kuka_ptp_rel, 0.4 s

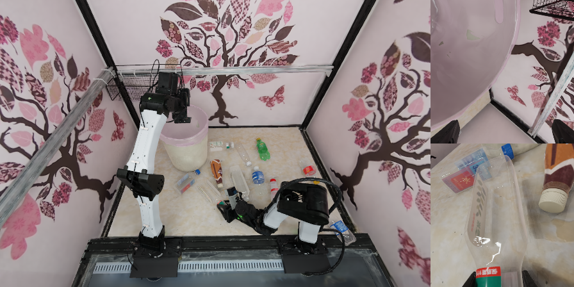R joints 69 105 19 56 17 33, 177 24 32, 56 68 -47, 59 -73 -35, 38. L joints -14 113 144 -70 7 -99, 473 166 397, 72 -29 -63, 66 -1 75, 86. Camera -153 53 868, 66 0 -75, -2 -100 -1

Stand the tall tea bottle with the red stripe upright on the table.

R: PTP_REL {A1 -0.29, A2 0.00, A3 0.00, A4 0.01, A5 -0.01, A6 0.00}
R: GRIP(33.1)
L: PTP_REL {A1 0.05, A2 -0.20, A3 -0.28, A4 0.20, A5 0.04, A6 0.04}
L: GRIP(86.4)
